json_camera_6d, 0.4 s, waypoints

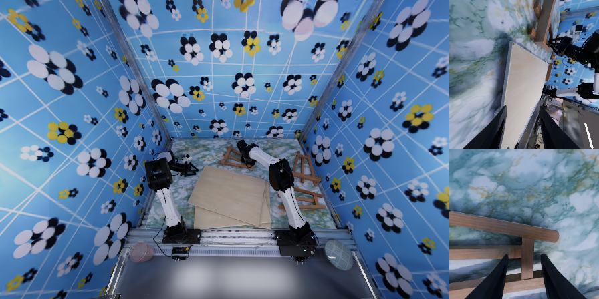R 185 92 1040, 23 33 91, 91 25 -32, 50. L -200 152 950, 88 30 38, 48 -58 -66, 47. Camera 905, -3 -64 -77
{"right": {"position": [0.185, 0.092, 1.040], "rotation": [0.338, -0.908, 0.246, 0.912, 0.252, -0.323], "gripper": 0.050}, "left": {"position": [-0.200, 0.152, 0.950], "rotation": [-0.016, -0.760, 0.650, 0.482, -0.575, -0.661], "gripper": 0.047}}

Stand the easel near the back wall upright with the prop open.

{"right": {"position": [0.190, 0.100, 1.045], "rotation": [0.346, -0.903, 0.253, 0.908, 0.254, -0.334], "gripper": 0.050}, "left": {"position": [-0.200, 0.152, 0.950], "rotation": [-0.016, -0.760, 0.650, 0.482, -0.575, -0.661], "gripper": 0.048}}
